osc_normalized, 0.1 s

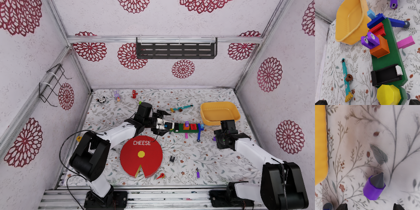R 299 -304 59, 50 -8 -86, -86 -14 -48, 46. L 347 -4 155, 31 -82 -48, -75 10 -65, 81. Camera -129 61 885, 64 -1 -77, -1 -100 0

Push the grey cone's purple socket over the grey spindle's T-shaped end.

[0.006, -0.008, 0.007, -0.041, 0.047, 0.190, -0.07, 0.025, -0.018, -0.050, -0.022, 0.180, 0.019, -0.88]
